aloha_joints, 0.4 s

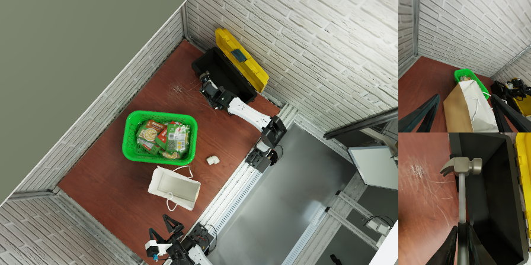R joints 1 92 77 -52 22 14, 377 -364 162, 36 -37 -86, -36 -90 24, 17. L joints -5 29 66 -48 9 -27, 185 258 393, 95 -23 -21, -11 -87 47, 88. Camera 171 26 1443, 11 -14 -98, -78 -62 0
[-0.086, 0.508, 1.145, -0.840, 0.150, -0.480, 1.00, 0.013, 1.614, 1.351, -0.901, 0.378, 0.237, 0.19]

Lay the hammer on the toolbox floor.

[-0.086, 0.508, 1.145, -0.840, 0.150, -0.480, 1.00, -0.215, 1.657, 1.426, -0.855, 0.199, 0.004, 0.00]
